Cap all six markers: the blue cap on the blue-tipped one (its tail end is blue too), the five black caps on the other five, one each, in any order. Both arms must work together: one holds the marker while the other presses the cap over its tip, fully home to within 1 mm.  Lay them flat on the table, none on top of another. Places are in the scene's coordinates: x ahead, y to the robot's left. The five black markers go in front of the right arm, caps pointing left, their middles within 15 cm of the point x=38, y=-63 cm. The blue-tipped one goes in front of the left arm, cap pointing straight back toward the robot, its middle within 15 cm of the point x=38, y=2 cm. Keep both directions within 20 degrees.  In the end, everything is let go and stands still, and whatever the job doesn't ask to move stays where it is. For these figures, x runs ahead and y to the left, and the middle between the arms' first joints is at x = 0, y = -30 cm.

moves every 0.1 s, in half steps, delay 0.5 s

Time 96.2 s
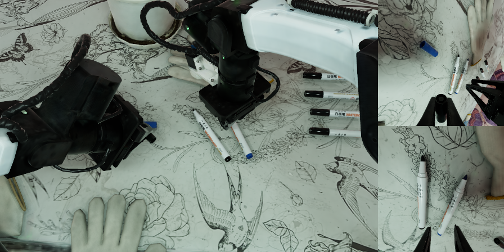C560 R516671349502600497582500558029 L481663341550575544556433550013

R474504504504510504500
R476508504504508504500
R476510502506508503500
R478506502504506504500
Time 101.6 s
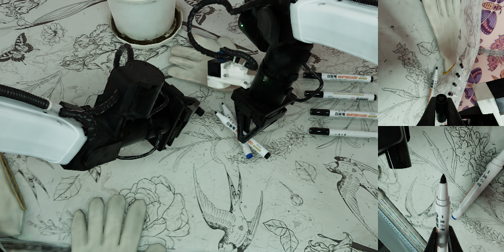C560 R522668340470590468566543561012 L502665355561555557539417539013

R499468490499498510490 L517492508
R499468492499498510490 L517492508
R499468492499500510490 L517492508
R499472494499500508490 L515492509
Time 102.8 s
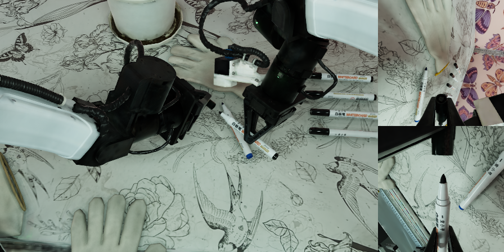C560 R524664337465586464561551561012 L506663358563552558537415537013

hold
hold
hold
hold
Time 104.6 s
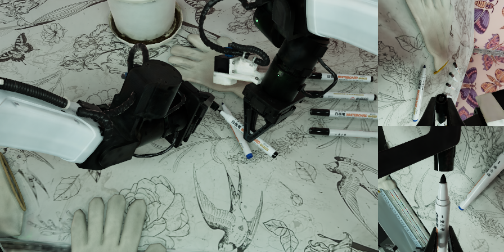C560 R523663338464586464561551561012 L509663355562552559537414536013

L515500485
L511500489
L505500493
L503500494
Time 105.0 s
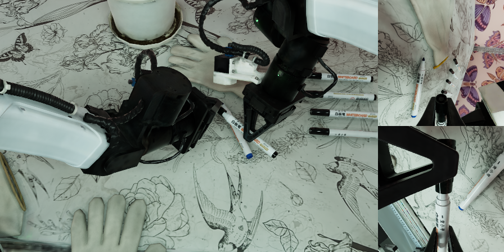C560 R523663338464586464561551561012 L511663354561552560537414536013

L505500493
L505500493
L503500494
L504500496
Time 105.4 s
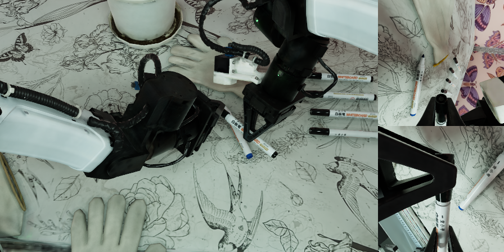C560 R523663338464586464561551561012 L512663352561552560537414536013

L504500496
L504500496
L502500496
L502500496
L502500496
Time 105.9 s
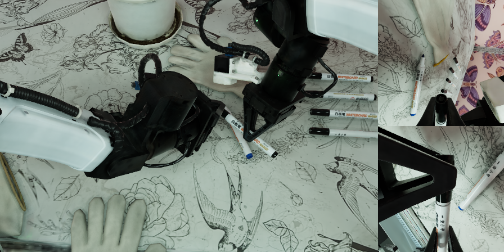C560 R523663338464586464561551561012 L512663352561552559537415537013

L502500496
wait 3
R487498515509500505490 L514498483498508496490
R477496532515500513490 L527496469495516492490
R464492548524500518490 L538492456493524491490
R456488560528500523490 L549490443493532489490
R445482574537500529490 L559486428491538485490
R434478589544500536490 L570484413488546483490
R434478589543500534490 L568484415488546483490
R436478588543500534490 L566484417488544483490
R452484567533500525490 L550488439491534487490
R468492547524500518490 L536492460495522490490
R481496530515500511490 L522494476497514494490
R493498511506500503490 L507498491500506498490
R500500502502500500490 L500500500500500498490
R505500493498498496490 L493500507502496500490
R506502495 L495500507502496500516
R504500498 L495500507502496500516
R504500498 L495500507502496500513
R502498496 L489498511502494502500
R499496494 L487500515504492502500
R497496494 L487500515504492502500
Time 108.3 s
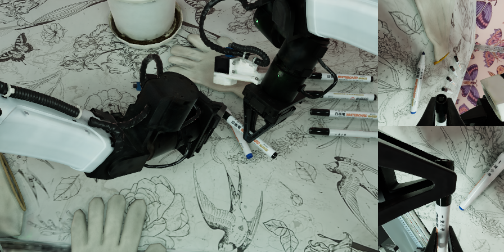C560 R523663338464586464561551561012 L513663351562552558537415537015

R497496494 L478492504504492502500
R497496494 L471484491502494502500
R511498507500496500490 L466484485507502515500
R522500520504492498490 L466482485511510529500
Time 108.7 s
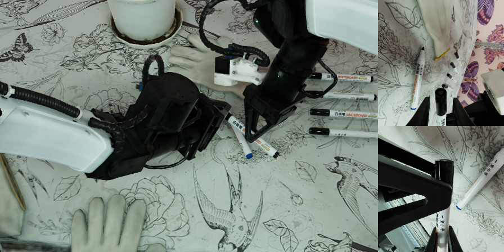C560 R524664338466587465561549562012 L514663350564552556538415537028

R542500540508486495490 L467496487514518541500
R556500559516482495490 L465508489515524551500
R565498566517476492490 L467508493515528553500
R568500564519474492490 L468506497515530553500
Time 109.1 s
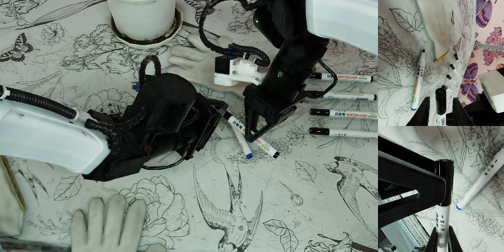C560 R524664338466587465561549562012 L511661350563551558537414536028

R568500562517470490490 L466506499515532551500
R570500560517470490490 L464510499513534551500
R570500562517470488490 L462510500511536549500
R570500562517470488490 L466510499511538549500
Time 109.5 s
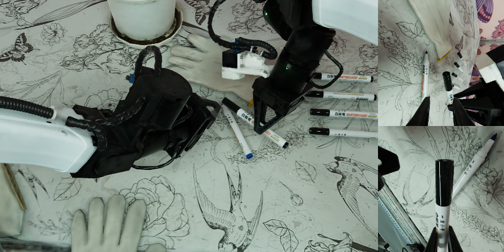C560 R531665346469589467558545568012 L508660348559559556555421526028

R572502559517470488490 L466508499511538547500
R572502559517470488490 L466506499510540545500
R572502559515470489490 L466508499508542545500
R570500562515470489490 L466510501506542546500
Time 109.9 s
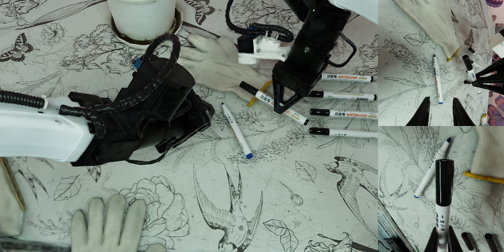C560 R541666356476593472550537578012 L504661348552568552575434511028

R570500562515470489490 L468512501504544546500
R570500560515470489490 L466516499502544546500
R570500560515472489490 L464526497500546546500
R570500562515472489490 L461530496498546546500
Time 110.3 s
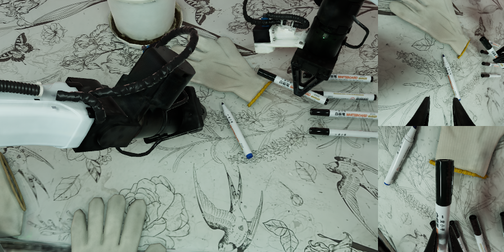C560 R551668366483596478541527587012 L501662349546575547587451493028

R570502562515472489490 L461530496498548544500
R570502560515472489490 L463526495498548542500
R568510556515472489490 L465524495496548543500
R566514556515472489490 L465524495494550541500
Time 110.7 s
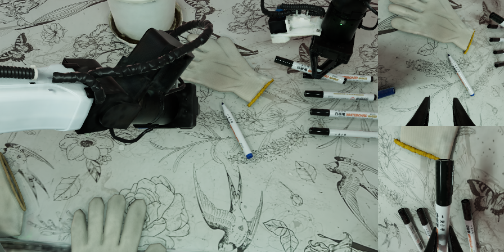C560 R561669377490598485530517594012 L498661351541581542591468474028

R548522542513476491490 L465522495494550541500
R531528531513480491490 L461524494492550539500
R516518519509486493490 L461524494491552537500
R507508513508492495490 L461524494489552537500
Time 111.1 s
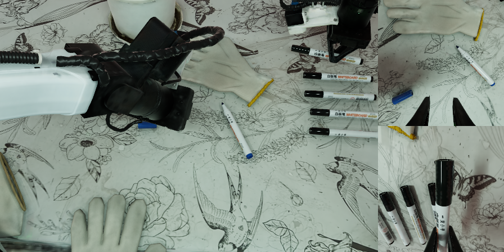C560 R571670387495600493519508598012 L494664351533587536588485454028

R504492516508496497490 L461524492487552535500
R503492514508498497490 L463522491487554533500
R503490510506500497490 L463522489485554532500
R503490510506500497490 L463522489483554532500
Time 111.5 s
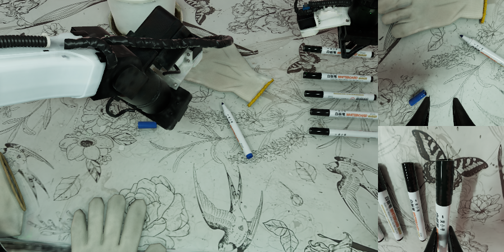C560 R577676390499600495509505599012 L491665353526592529576499435028

R503492508 L463522489483554530500
R503492506 L463524487481554530500
R500492504 L464524485479554528500
R500492502 L466524485478550526500
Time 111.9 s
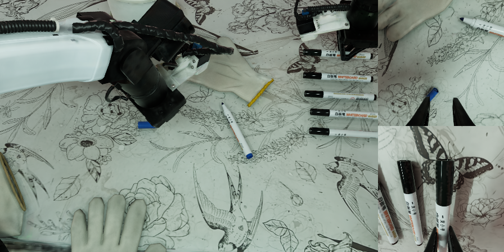C560 R577676391499600497508503600012 L487667354518596522558507419028

R500492502 L470520483480540520500
R500492500 L472520481480538518500
R500492500 L476522480480538518500
R500492500 L480520484479532516500
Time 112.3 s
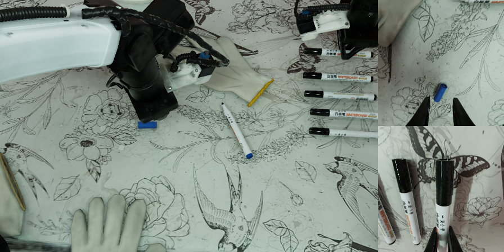C560 R578676392500600498508502600012 L484669355510598514535510407028

R500492500 L482520482479528514500
R500492500 L480518482481526514500
R500492500 L480514480483518512500
R500494500 L482510482485510509500
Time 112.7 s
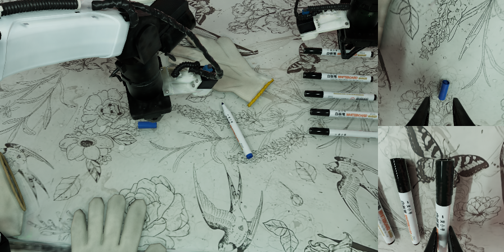C560 R578676392500600498508502600012 L483671355505600508516508402028

R500496500 L482508482487504507500
L484506483486502505500
L484508483486502505500
L484508483486500505500
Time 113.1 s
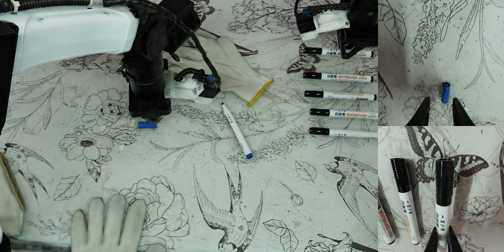C560 R578675392500600498508502600012 L483673355502600505502505400028

L487506485488500505500
L491504489492500503500
L495502492
hold
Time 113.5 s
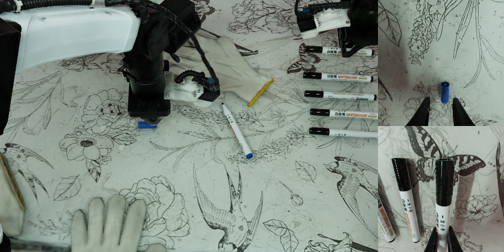C560 R578675392500600499508501600012 L482673355501600504500504400028

hold
hold
hold
R500512498 L496512504
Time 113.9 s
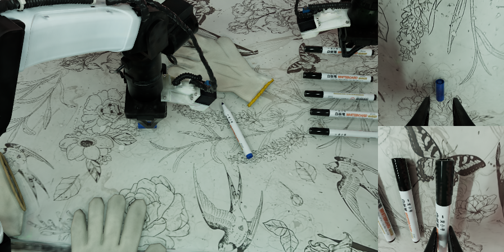C560 R578675392500600499508501600012 L480674353499600499500499400028

R500522498 L495522507
R500530498 L495532507
R500530504 L496542502
R499526508 L498544498
R499524510 L500540498
R501524506 L500534498
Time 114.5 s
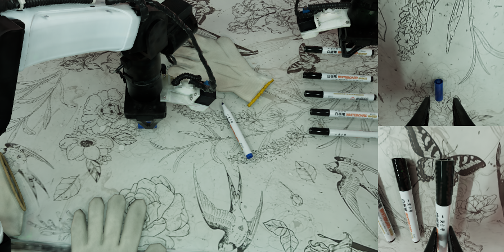C560 R578676392500600498508502600012 L480674354499600499500499400028

R500524504 L500530498
R500522502502500500524 L498526498
R500518502502500500524 L498524496
R499508506504500500519 L497522494
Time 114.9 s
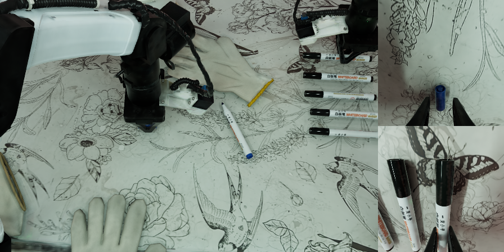C560 R578679391500600497508503600012 L479680354498600498500498400028

R499504508 L495522494
R501486508 L497520494500500502485
R501470510 L498518496500500502485
R497442510502508500500 L497514492498502500479
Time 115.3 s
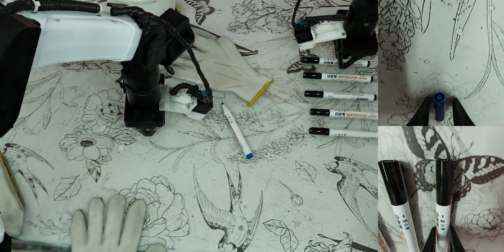C560 R578681391500600497508503600035 L479682354499600498500498400028

R493424509502514500500 L497512492498502502487
R472434485498524500500 L499498494498502502488
R454456460492534501500 L499482494498500502488
R434480440490540501493 L499462494500496498488
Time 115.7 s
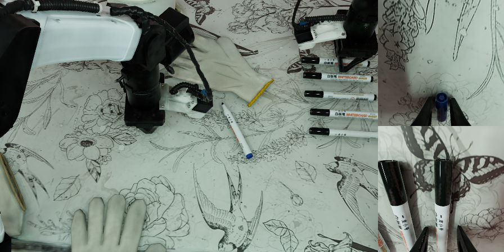C560 R578680391500600498508502600035 L480682354499600499501499400014

R422492439494542501493 L502444496502490496490
R420500443498544500500 L504440498505476487490
R426504457504548500500 L506436499508462481490
R428508465506550499500 L508440499512452477490
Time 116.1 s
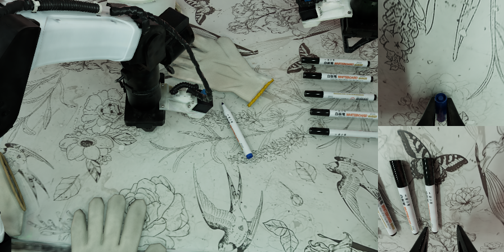C560 R576669392500600501517499599035 L479681354499600499500499400013

R429508467508550499500 L505450491510448477490
R427508467508550499500 L507462487510446475490
R426506465508550499500 L509464487510444475490
R426506465508550499500 L513464489511444473490
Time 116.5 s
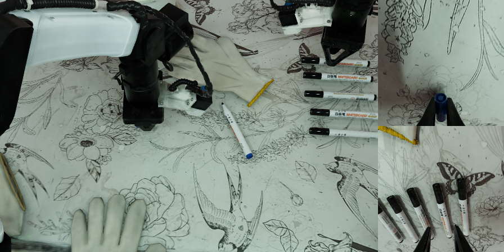C560 R564667380500600495534504594029 L479676353501600499507498400013

R428506463508550501500 L517464490513444473490
R428508463506550501500 L519466488515444470490
R428508463506550501500 L521468486515444470490
R426508463506552501500 L525470484515444470490
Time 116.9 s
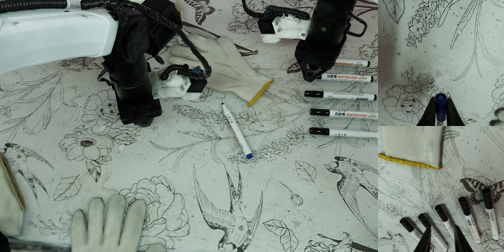C560 R553668372501600495553503585029 L478671350509600502530499405013

R424508459506552501500 L525472486515444470490
R426508459506550501500 L523474490515446472490
R432508464506548501500 L520476494516448474490
R450508477504540502500 L516476502516458478490
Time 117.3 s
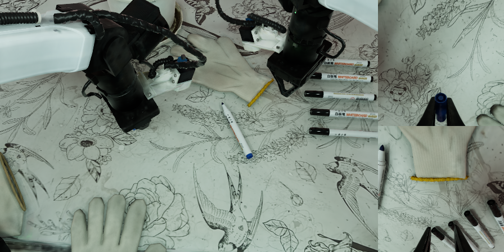C560 R542668364501600496569502572029 L478668347517598510553499416013

R458512482504536502500 L515478507514466483490
R464514485504530502500 L511480511515474487490
R466516485504526502500 L511482511513480489490
R467512487504520502500 L509482509513484491490
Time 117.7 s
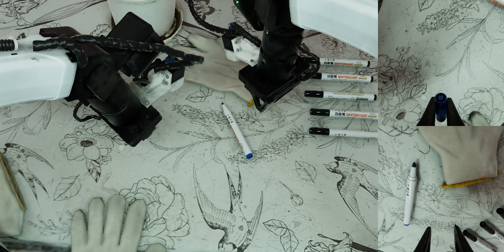C560 R530668356501600497583501556029 L480667342524596517571494430013

R471510493506518501500 L509482509513488491490
R478508496504514502500 L509482507513490491490
R484514500504512502500 L507484507511492493490
R488518501504512502500 L507484507511494493490
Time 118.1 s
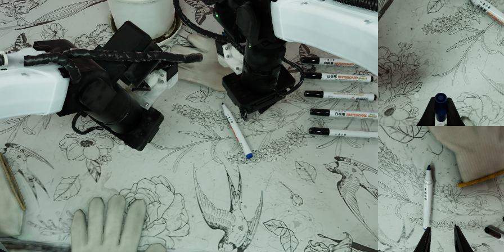C560 R525670352501600497590500544029 L481666341526594522579492439013

R488524501504512502500 L509484509512496495490
R488524501504510502500 L509484509512496495490
R486518503504506502500 L507486507510498495490
R486514503 L503490508508498495490
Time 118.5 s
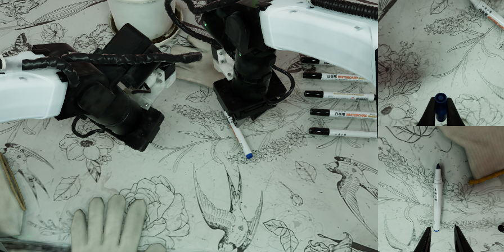C560 R523670350501600497593500538029 L481666341527594523581491442013

R488512505 L500496504
R490512503
R490512503
R490512503
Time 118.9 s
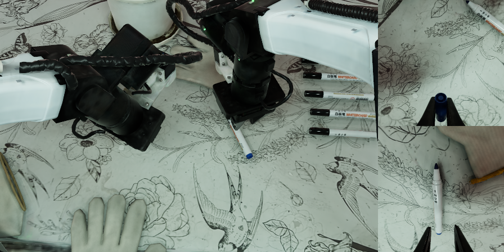C560 R522672350501600497594500533029 L482664342528592527582492443013

R492512501
R496510500
R500510500
R500508500
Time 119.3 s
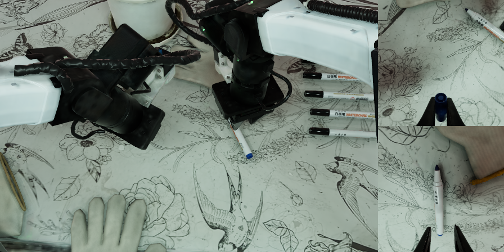C560 R522672350501600498594500533029 L482664343529591529582492443013

R502506500
R502506498
R502506498
R502506498
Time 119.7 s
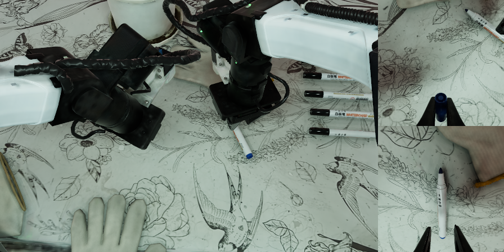C560 R521673350500600499594500533029 L482664343529591529582492443013

R502506498
R502504498
hold
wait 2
R500512500 L504500502498496496490
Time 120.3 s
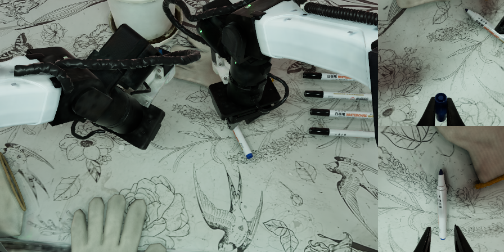C560 R521673350500600499595500533029 L482664343529591529582492443013

R500524500500498500500 L506502503495492492490
R500534500 L511500509495482484490
R498536502 L517500514492476477490
R497530506 L522500518491470471490
R495528509 L524498524489468467490
R495524507 L523496528489466465490
R497520506 L525496528489464465490
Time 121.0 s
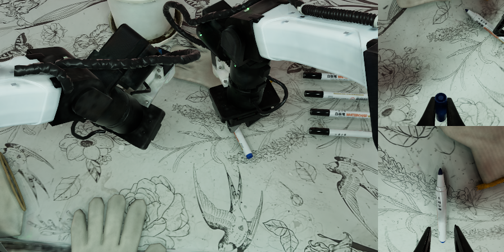C560 R521676349501600498595500533029 L482664343530591529583490445013

R498516504 L525498528489464465490
R500520502 L527498528489464465490
R500520500 L525498530491464465490
R500520500 L525498530491464465490
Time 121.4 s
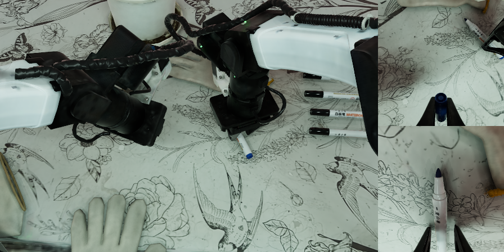C560 R522681349501600497595500533029 L485664344538588529587477457013

R500516500500498500484 L525498530489466465490
R500514502500498500484 L525498532489466465490
R500512502500498500480 L527498534488464463490
R500510504500498500487 L525498532488464463490
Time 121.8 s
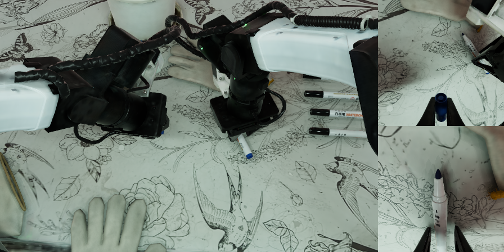C560 R522681349501600498595500533029 L488664346546583532588462473013

R500494504500498500489 L527498532488464463490
R500478504500498500489 L527494532491464465490
R500458502496494504489 L529494531491466465490
R498436502495488511490 L529494529491466465490
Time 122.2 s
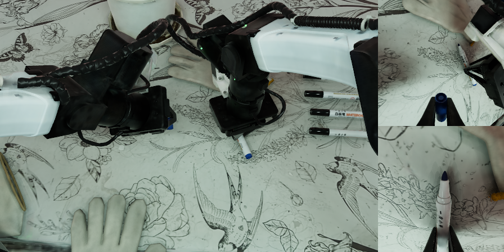C560 R521681349500600499595500533012 L491664348553577536584447488013

R496426502490478523490 L529494525490466463490
R496422498487472533490 L530494523493466465490
R501422490484468540490 L531494525493464465490
R500420482482464544490 L529492527493464465490
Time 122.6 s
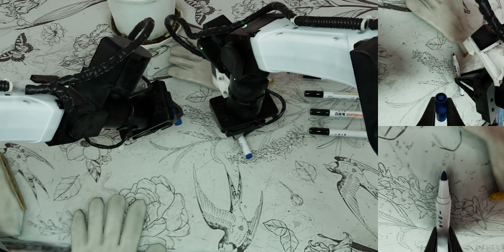C560 R522681348501600497594500533012 L494664351558571541576435506013

R495426470482460546490 L527490528493462465490
R495432466484462546490 L525490528493464467490
R493442471490470539490 L520490524495472472490
R493448473491474537490 L516492523498476478490
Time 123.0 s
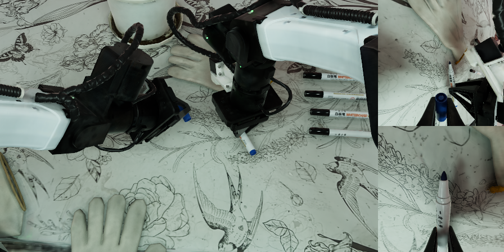C560 R522675348493599489590511542012 L498664352562564546563425520013

R496454474491478533490 L514496521498480482490
R497460472491480531490 L516498517499484486490
R500462474491482529490 L514500517499486488490
R500464478494486523490 L511498515501488492490
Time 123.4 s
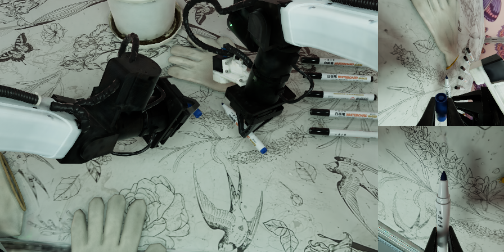C560 R523670344480595477580530553012 L502664354563557552548418532013

R500464480494488523490 L514496517501490494490
R500466480494488521490 L518498516502494496490
R500468482494490521490 L518496518502494496490
R499470486496494516490 L518492518504496496490
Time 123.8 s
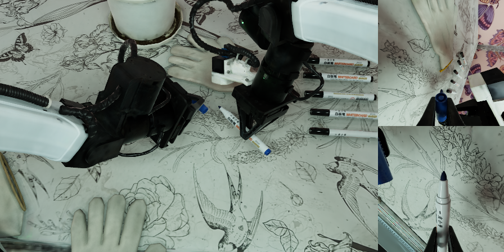C560 R523668341472591470571540558013 L503664355563554555540416536013

R499472488497498514490 L516488519506496495490
R499474490499500512490 L512488517506496495490
R499474492499500510490 L512490517506496495490
R498472496501500510490 L512490517504496496490
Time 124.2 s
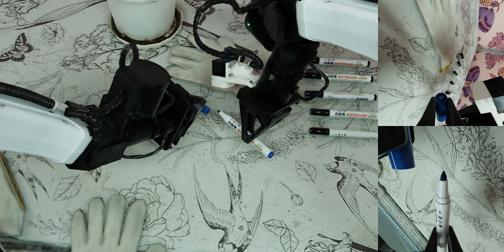C560 R524667339469589466565546561013 L504665355562555556539416538013

R498472498501500510490 L512490517504496496490
R498478500501500508490 L509490513
R498486500 L505492510
R498496502 L502496504
